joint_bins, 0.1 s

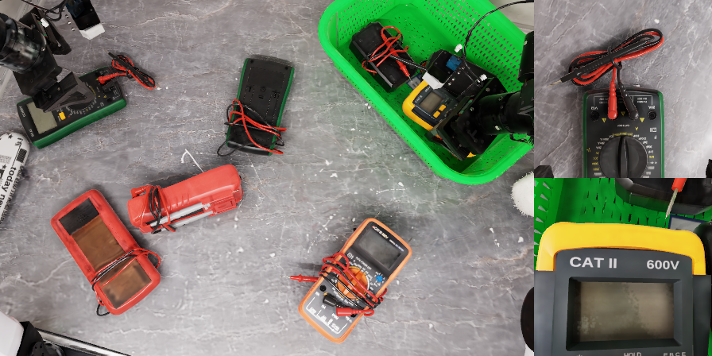R joints 4 138 119 -55 -22 -57, 526 -206 47, 22 40 -89, 89 -45 1, 68. L joints 19 117 98 -61 22 64, 431 385 104, 27 -30 -92, -73 -68 1, 88. Camera 153 3 750, 28 7 -96, 25 -97 0

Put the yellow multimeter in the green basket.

128 128 126 130 128 128 183 128 128 128 128 128 128 255
